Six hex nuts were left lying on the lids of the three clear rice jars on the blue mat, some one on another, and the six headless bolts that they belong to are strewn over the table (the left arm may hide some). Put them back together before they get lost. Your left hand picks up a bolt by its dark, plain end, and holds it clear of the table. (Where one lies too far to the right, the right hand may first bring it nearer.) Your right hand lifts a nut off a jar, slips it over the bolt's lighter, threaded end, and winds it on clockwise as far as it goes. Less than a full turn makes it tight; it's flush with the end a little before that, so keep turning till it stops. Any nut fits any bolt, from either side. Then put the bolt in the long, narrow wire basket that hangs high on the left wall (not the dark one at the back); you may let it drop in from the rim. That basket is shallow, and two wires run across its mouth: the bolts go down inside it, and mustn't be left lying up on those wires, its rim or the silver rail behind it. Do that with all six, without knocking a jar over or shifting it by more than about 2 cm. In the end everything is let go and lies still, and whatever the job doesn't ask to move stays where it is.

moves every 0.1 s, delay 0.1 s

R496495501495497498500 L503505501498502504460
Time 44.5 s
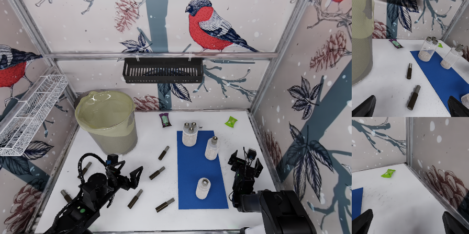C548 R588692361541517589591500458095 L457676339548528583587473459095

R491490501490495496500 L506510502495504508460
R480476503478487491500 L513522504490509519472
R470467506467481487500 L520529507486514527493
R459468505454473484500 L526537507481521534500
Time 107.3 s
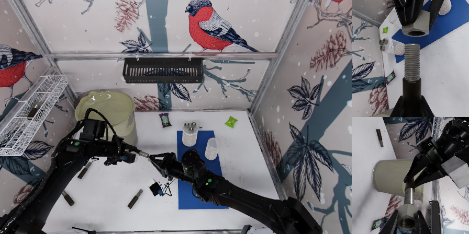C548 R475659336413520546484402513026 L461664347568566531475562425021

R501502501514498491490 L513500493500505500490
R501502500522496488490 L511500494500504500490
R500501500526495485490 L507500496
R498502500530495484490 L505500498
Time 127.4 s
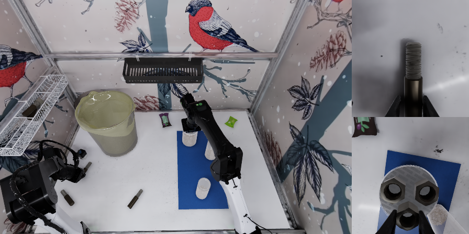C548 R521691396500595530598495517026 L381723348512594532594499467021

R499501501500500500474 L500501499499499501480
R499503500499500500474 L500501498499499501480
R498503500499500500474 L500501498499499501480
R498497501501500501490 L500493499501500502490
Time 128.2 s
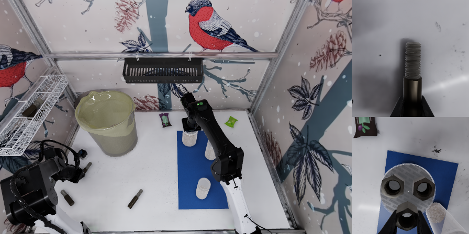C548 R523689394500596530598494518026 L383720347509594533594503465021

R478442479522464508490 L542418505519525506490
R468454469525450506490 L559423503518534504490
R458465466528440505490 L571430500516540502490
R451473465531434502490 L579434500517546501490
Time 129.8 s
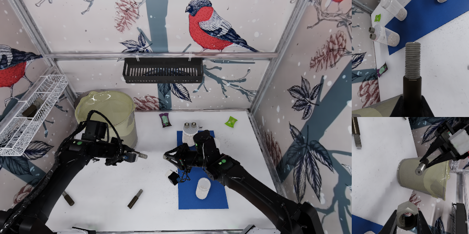C548 R487663339413542528461409514026 L456670349561572532476556420021

R463485485532475507490 L509475494505506493490
R470491494520485506490 L508475494505505493490
R476495499512490505490 L508475494505505493490
R484489499509493505490 L507477495504504493490
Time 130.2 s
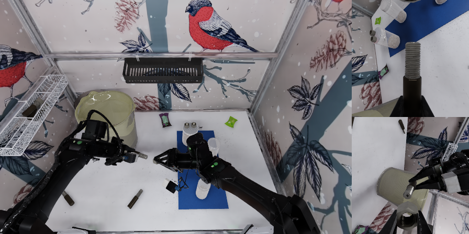C548 R479663336409535520462408488026 L457669349563571532475557422021

R488486498507494505490 L506482495503503494490
R491488496505495505490 L503487495503502496490
R492490495504495504490 L501493497
R493493495503495503490 L500498499
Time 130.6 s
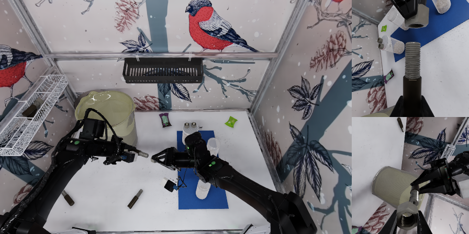C548 R478661337408533521464408484026 L459664347568566532475561425021

R493493495503495503490
R494494496502496503490 L499503501
R496495497502497502490 L499503501
R498497498 L499503501
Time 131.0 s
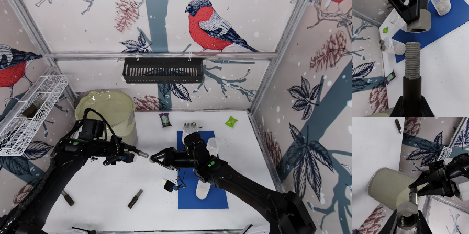C548 R477660336406530518466408481026 L459663347568566532475561425021

L499503501
L499503501
L499503501
L499503501
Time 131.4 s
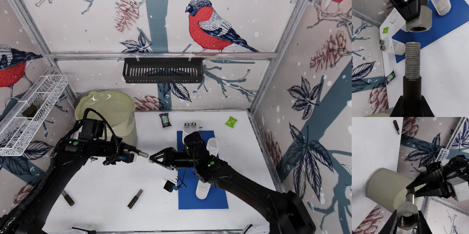C548 R476659335406529517467408480026 L459663347568566532475561425021

L499503501
R500500500 L501501500
R500500500500500500490 L502500499500501500490
L504500498
L505500498500502500490
L509500496500503500490
L511500494500504500490
L512500494500505500490
L511500494500504500490
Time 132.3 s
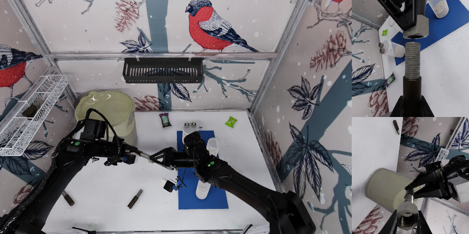C548 R476659335406529517467408480026 L462663346569566529473561426021

L508500496500503500490
L505500497
R498501500501502500490 L503500499
R495502500502503500490 L502500499
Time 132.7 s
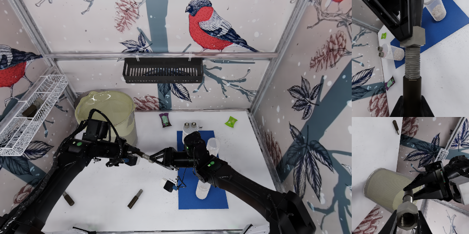C548 R476659335406529517468408479026 L463663345570566528471561427021

R496502501502503500490 L502500499
R497502501
R499502500
hold
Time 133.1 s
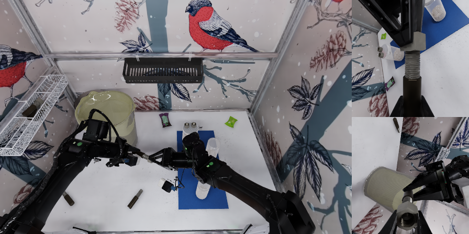C548 R475659336406529519467408479026 L464663344570566528471561427021

hold
R499501499492503505490
R499501500484504509490
R499500499465507519490
R499500500450509527490
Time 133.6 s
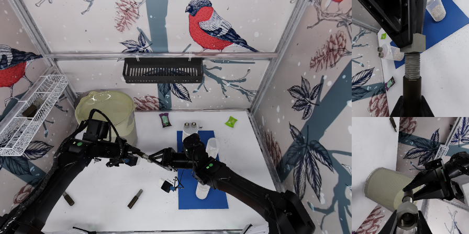C548 R475659336405525521473404490026 L464663345570566528471561427021

R499499500438511533490
R498498500431511537490
R498497501427511539490
R498497501425512540490
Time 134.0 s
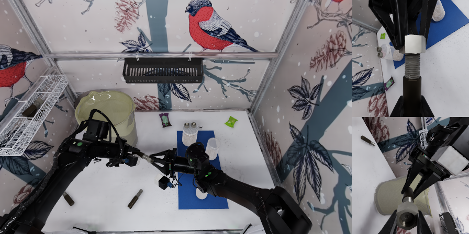C548 R474659336403504525507411545026 L464664344570567527471561426021

R498496501423512541490
R498496500422512542490
R498496500423512543490
R499497500424511543490
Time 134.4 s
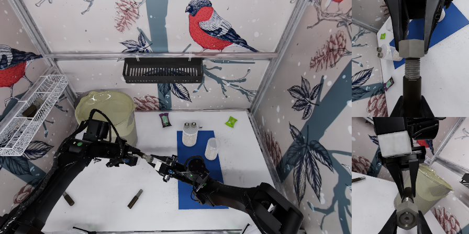C548 R474659337410491543543470585026 L464663344570566527471561426021

R499498500425511543490
R499498500426512544490
R500497499427512543490
R499497499427512543490
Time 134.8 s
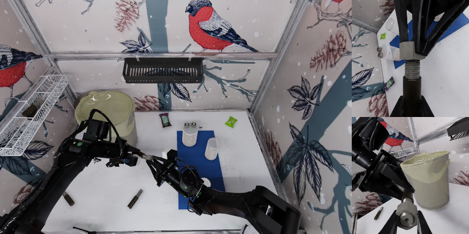C548 R474660337422493562552548570026 L464664344570566527470561427021

R499497499428512542490
R499497499429512542490
R500496498439511536490
R501495500448510533490 L502497502
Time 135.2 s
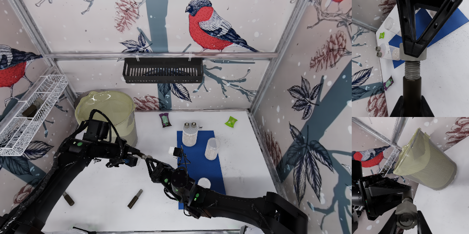C548 R473661337431511571536591520026 L463664344569568527470560425022

R502494500463508525490 L503496503
R502494500476506519490 L502496502
R502493499485504514490 L502495502502501498490
R502492500489503512490 L502495502503501498490
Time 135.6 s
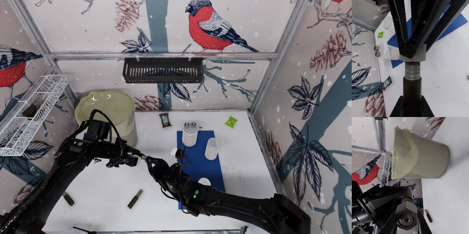C548 R473661337433519571524597497026 L463665344569568526470559425021

R502492499491503511490 L502494503503501498490
R502492500492502510490 L502494503503501498490
R501492500493502509490 L502495503
R500493500495502507490 L501496503
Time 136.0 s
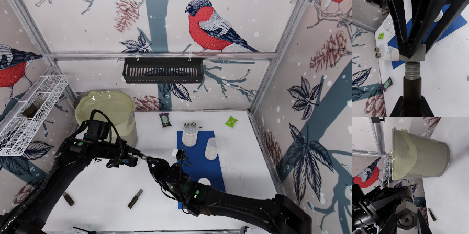C548 R474661337433520572520598491026 L464664344570567526470560426021

R500494500496501506490 L500497503
R499495500498500505490 L499498502
R499495500499500504490 L499498502
R499495500500500503490 L499498502
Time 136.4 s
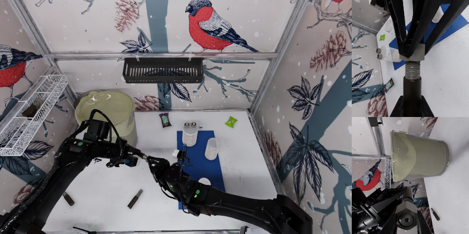C548 R474661337434520572516598488026 L464664344570566526470561427021

R499495500 L499498502
R499495500 L499499502
R499495500 L499499502
R499495500 L499499502
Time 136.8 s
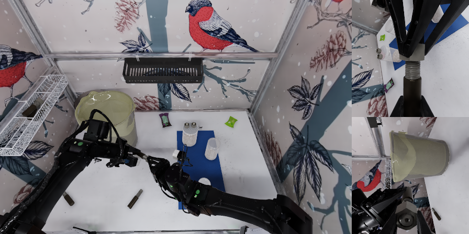C548 R474661337434520572515598487026 L464664344571566526470561427021

R499495500 L499499502
R498495499 L499499502
R498496499 L499499501
R499496499
R498496499
R498497499
R499497499
R498497499 L499501501
R498498499 L499502501
R498498499 L499502501
R499498499 L499502501
R499498499 L499502500
R498498499 L499502500
R499498499 L499502500
R499498499 L499502500
R499498499 L499502500
R499498499500499500517 L499502501
R499498499500499500517 L499502500
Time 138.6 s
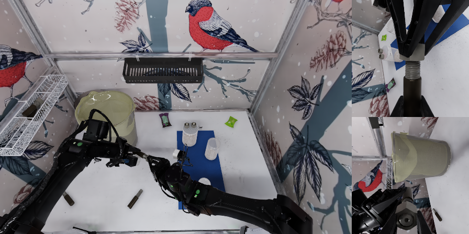C548 R474660337434519573515598487026 L464663344571565527470562427021

R499499499500499500515 L499502500
R505512503501501493500 L497508492496501503490
R510526507500504488500 L496511488494502504490
R510528507500504487500 L496512487493502504490
